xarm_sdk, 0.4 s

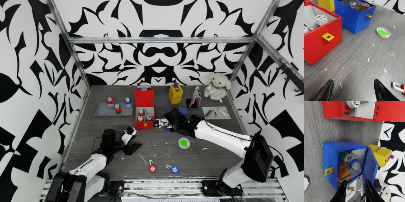R 327 -58 166, 69 6 -72, 71 8 70, 27. L 232 150 73, 45 -76 -47, -80 -58 16, 64. Camera -128 72 892, 63 -1 -78, -1 -100 1
right.set_servo_cartesian([326.6, -58.3, 166.2, 135.8, 0.8, 95.6])
right.set_gripper_position(258)
left.set_servo_cartesian([231.5, 149.9, 73.0, 161.7, -60.1, -38.4])
left.set_gripper_position(604)

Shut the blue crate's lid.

right.set_servo_cartesian([306.6, -56.8, 139.1, 129.0, 1.9, 96.1])
right.set_gripper_position(303)
left.set_servo_cartesian([231.6, 149.9, 73.1, 161.5, -60.1, -38.3])
left.set_gripper_position(603)
